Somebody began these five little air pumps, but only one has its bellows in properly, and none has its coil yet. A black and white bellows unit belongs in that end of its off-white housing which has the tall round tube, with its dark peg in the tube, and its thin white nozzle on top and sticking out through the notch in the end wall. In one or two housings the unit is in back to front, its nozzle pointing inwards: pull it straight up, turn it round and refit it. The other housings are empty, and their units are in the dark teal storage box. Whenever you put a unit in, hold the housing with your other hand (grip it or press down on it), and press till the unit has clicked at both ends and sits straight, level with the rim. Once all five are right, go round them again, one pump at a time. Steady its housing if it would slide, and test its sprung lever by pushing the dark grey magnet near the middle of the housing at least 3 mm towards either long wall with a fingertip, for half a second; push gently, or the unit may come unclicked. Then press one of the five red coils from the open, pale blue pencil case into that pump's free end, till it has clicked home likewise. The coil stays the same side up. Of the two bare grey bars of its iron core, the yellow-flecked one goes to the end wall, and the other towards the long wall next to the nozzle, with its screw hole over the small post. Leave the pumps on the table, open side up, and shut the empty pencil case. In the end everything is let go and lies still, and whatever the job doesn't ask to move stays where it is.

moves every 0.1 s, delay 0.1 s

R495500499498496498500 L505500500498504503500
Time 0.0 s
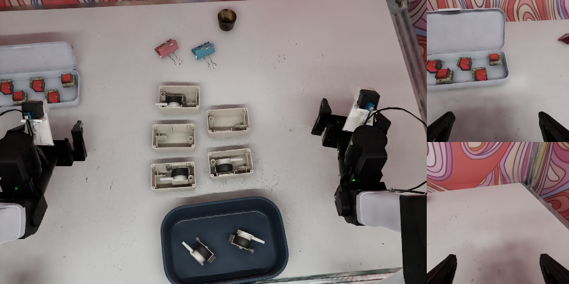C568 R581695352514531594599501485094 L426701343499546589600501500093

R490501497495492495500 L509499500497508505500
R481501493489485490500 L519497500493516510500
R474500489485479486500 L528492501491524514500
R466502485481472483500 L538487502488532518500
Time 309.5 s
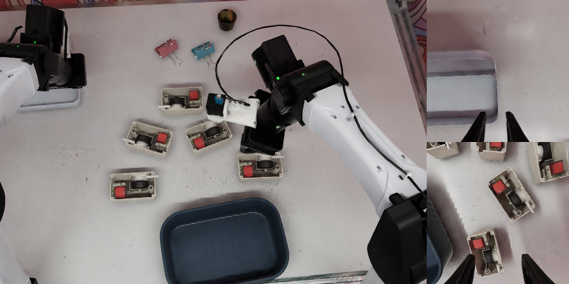C568 R525687330467594506519500598052 L431697371495590544600502508021

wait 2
L500500502
L500500505
L499500511501499500500
L498500516502498499500
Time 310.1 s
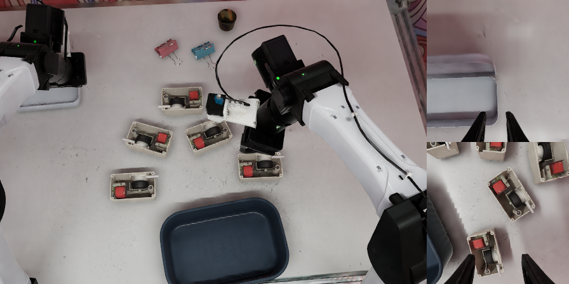C568 R525687330467594506519500598052 L431697372495589545600502508021

L497501518502497499500
L497501520502497499500
L498501519502497499500
L499501517502497499500
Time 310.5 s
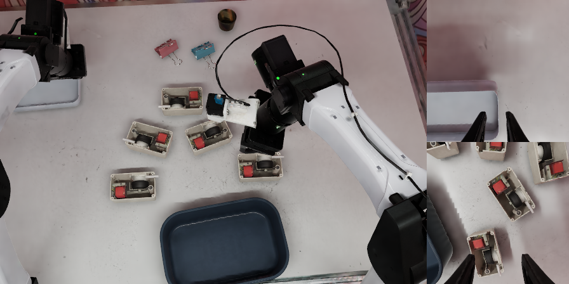C568 R525687330467594506519500598052 L430698378494588547600502509021

L499502513
L499502511
L498502510
L498503508
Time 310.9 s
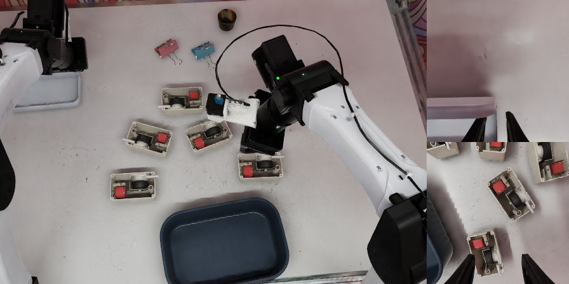C568 R525687330467594506519500598052 L430698382494587548600501510021

L498503505
L499503503
L500503501
L500502500
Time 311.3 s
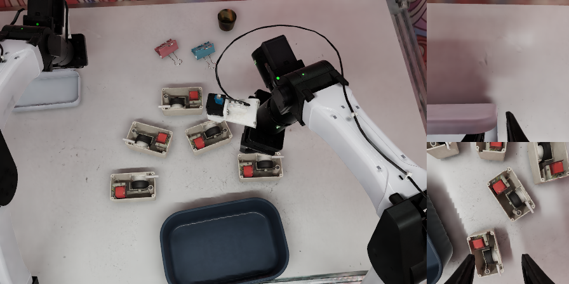C568 R525687330467594506519500598052 L430698384494587549599501510021

L500502499
L500502499
L499502498
L500503498
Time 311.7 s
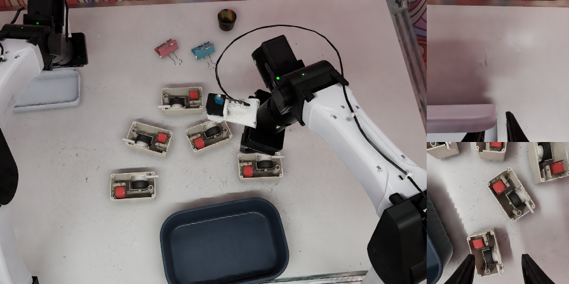C568 R525687330467594506519500598052 L430698385494587549599501510021

L500502498
L500502498
L500501499
hold
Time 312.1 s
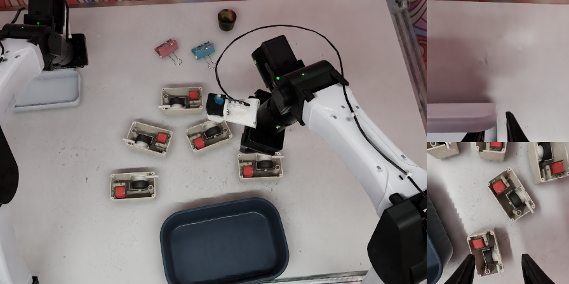C568 R525687330467594506519500598052 L430699384494588548599501511021

hold
L500500500500500500479
L500500500500501500479
L500500500500500500493
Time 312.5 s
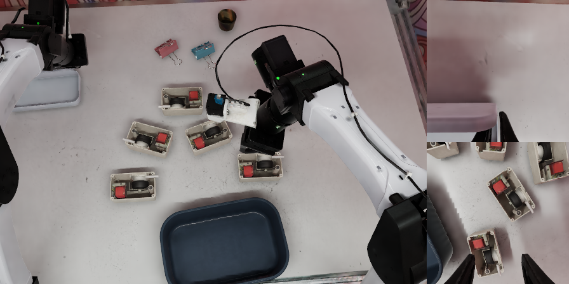C568 R525687330467594506519500598052 L430699384494588548599501511007

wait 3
L500497503503500500499
L500495505506500500499
L500492506511500501499
L500489505516500501499
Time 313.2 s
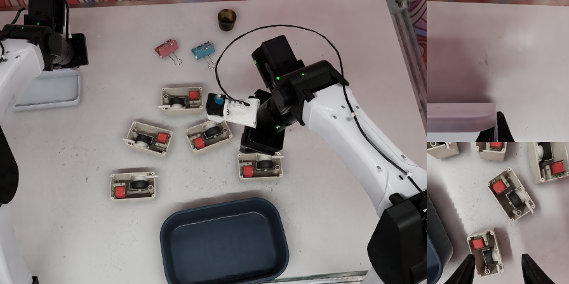C568 R525687330467594506519500598052 L430699384494587548599501511002

L501486500518501501499
L502483498520501501499
L503482499521501501499
L504481499522501501499
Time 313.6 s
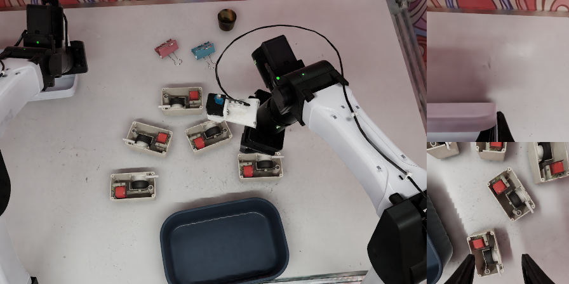C568 R525687330467594506519500598052 L428700383492579560599501513002

L504480500523501501499
L505480500524501501499
L506479499524501501499
L506478499524501501499
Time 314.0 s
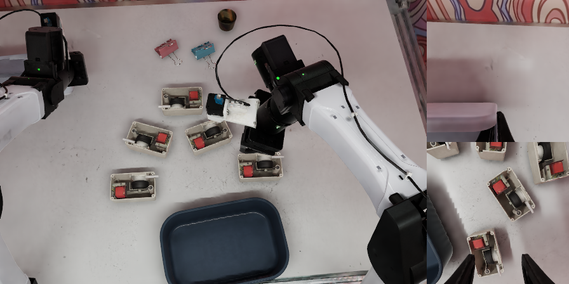C568 R525687330467594506519500598052 L428700381490570571599501513002

L506478499524501501499
L505477499524502501499
L505477499524502501499
L505478498523502501499
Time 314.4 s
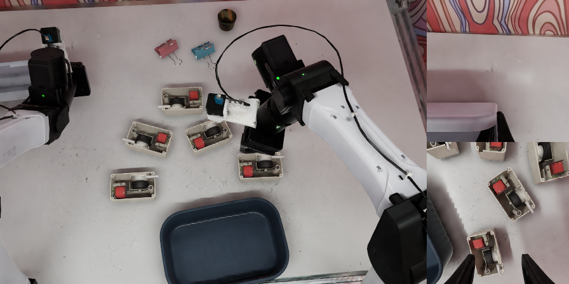C568 R525687330467594506519500598052 L428701379489557581599501513002

L506478497523501501499
L506479498523501501499
L505480499523501501499
L504483498523501502499
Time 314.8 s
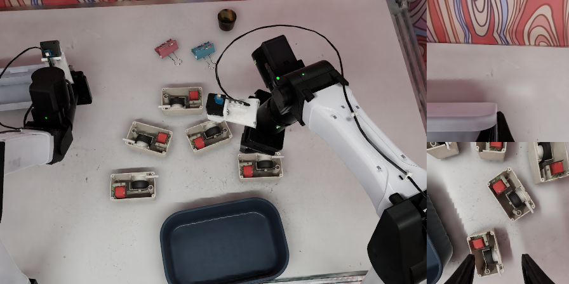C568 R525687330467594506519500598052 L429700376488543589599500513002

L504485497522501502499
L504486496522501502499
L505487495521501501499
L504488494521501501499
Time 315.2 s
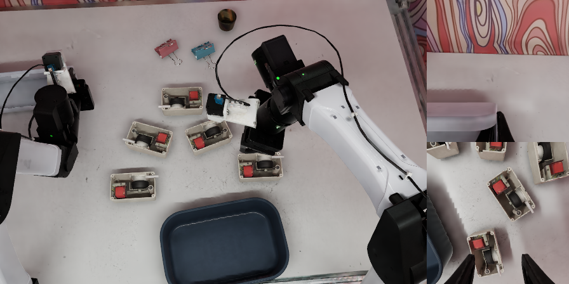C568 R525687330467594506519500598052 L429701375487527595599501513002

L505491493518502501499
L504494493516502501499
L505498493511502501499
L505501493507502501499
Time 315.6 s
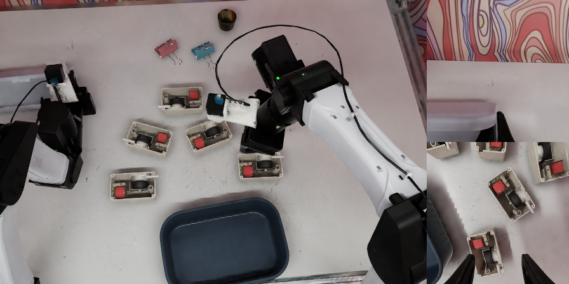C568 R525687330467594506519500598052 L429702375487514598599501513002

L505500493504502501499
L504500493
L504500494
L504500494
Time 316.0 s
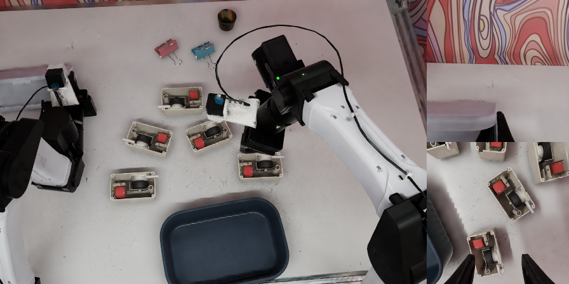C568 R525687330467594506519500598052 L429702374487510599599501513002

L504499494
L504499494
L504499496
L503499498
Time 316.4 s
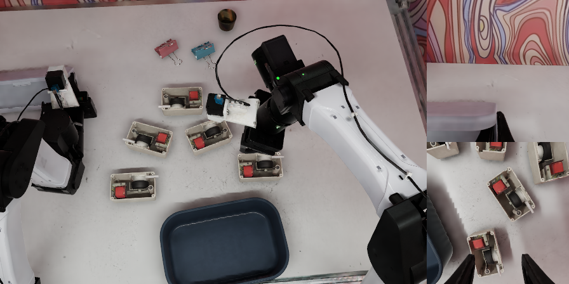C568 R525687330467594506519500598052 L429702373487509599599501513002

L502499499
hold
hold
hold
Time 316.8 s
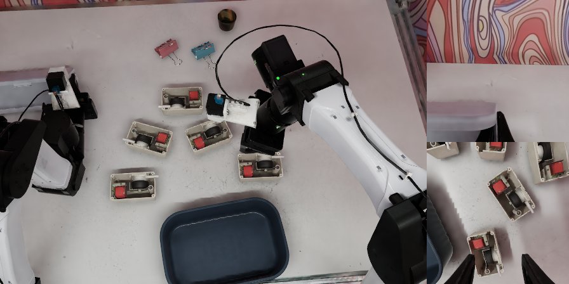C568 R525687330467594506519500598052 L430702373488509599599501512002

hold
L501499500500500500535
L501499500500500500535
L500499500500500500524
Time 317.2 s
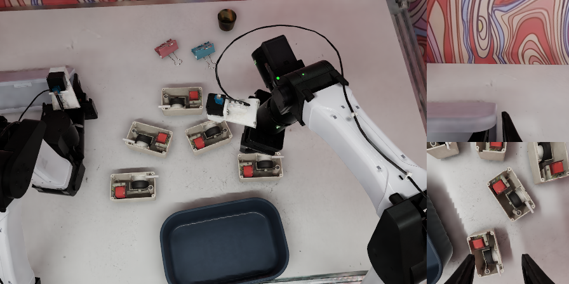C568 R525687330467594506519500598052 L430702373488509599599501512023

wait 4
L499500498499499499500
L500501496497499499500
L500503490494499499500
L500502485492499498500
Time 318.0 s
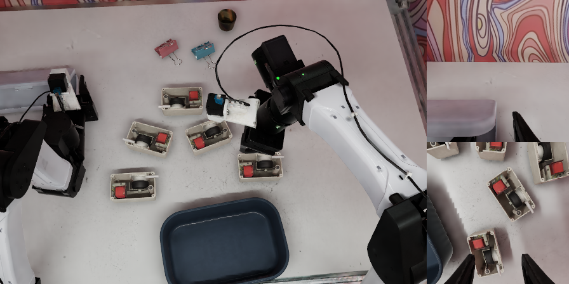C568 R525687330467594506519500598052 L430704372488511599599502512036

L501499481490499498500
L501498479489499497500
L502500478487499497500
L501504476485498497500
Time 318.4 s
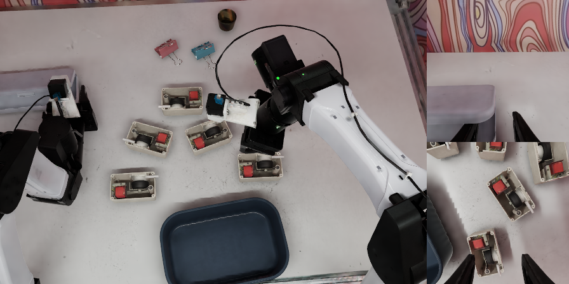C568 R525687330467594506519500598052 L431704365490521597599502510036

L500503475485498497500
L498501474484498498500
L494492474485498498500
L491485474486498498500
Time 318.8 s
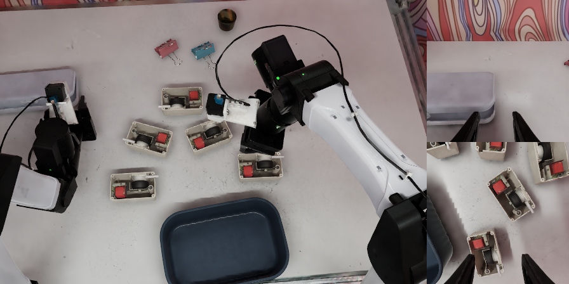C568 R525687330467594506519500598052 L432703359491531594600501509036

L489480474487498499500
L487482474486499499500
L486491477487498500500
L488499481487498500500
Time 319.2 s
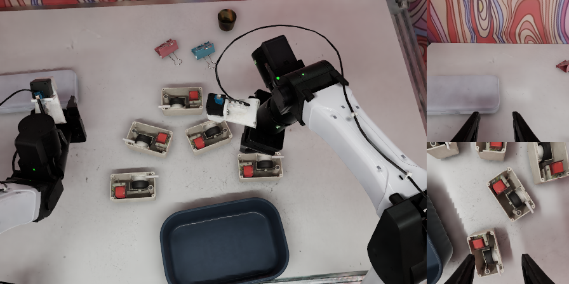C568 R525687330467594506519500598052 L430691352490538592599501510036

L493506487490499500500
L496506493493499499500
L496500497496498499500
L497496500
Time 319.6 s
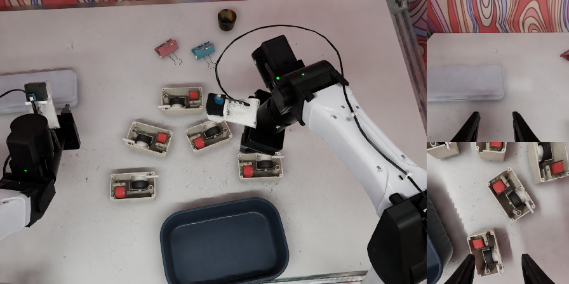C568 R525687330467594506519500598052 L428693348490546588599502510036

L497493501
L497490502
L498489503502498499500
L498492503
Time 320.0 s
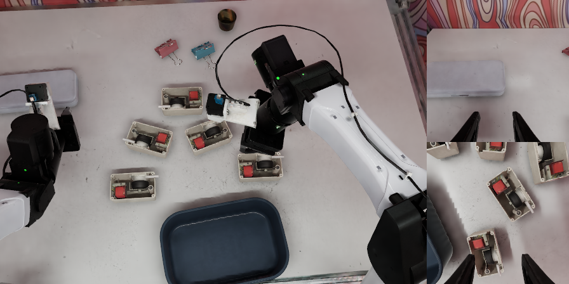C568 R525687330467594506519500598052 L428693347490548587599502510036

L498496502
hold
hold
hold
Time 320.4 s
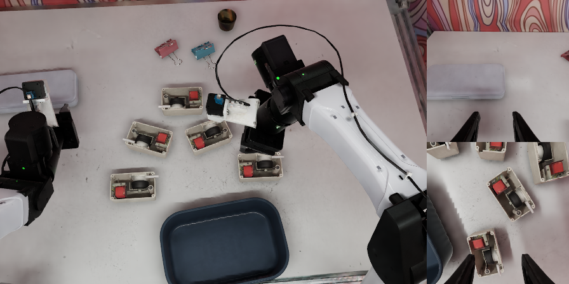C568 R525687330467594506519500598052 L428692348490548587599501511036

hold
hold
hold
hold
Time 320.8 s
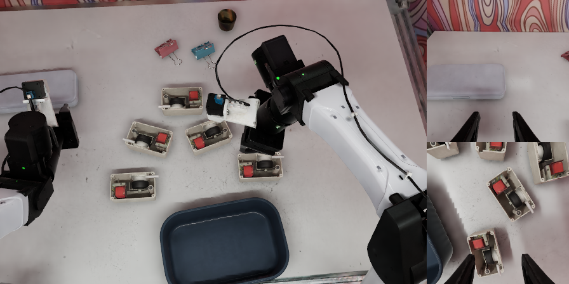C568 R525687330467594506519500598052 L428692348490548587599501511036

hold
hold
hold
hold
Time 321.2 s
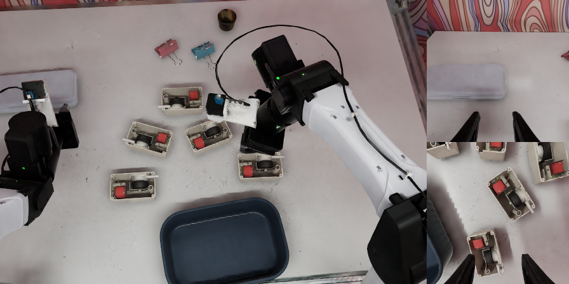C568 R525687330467594506519500598052 L428692348489548587599501511036

hold
hold
hold
hold
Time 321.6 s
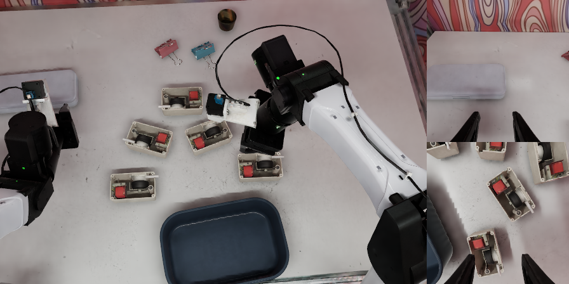C568 R525687330467594506519500598052 L428692348489548587599501511036

done
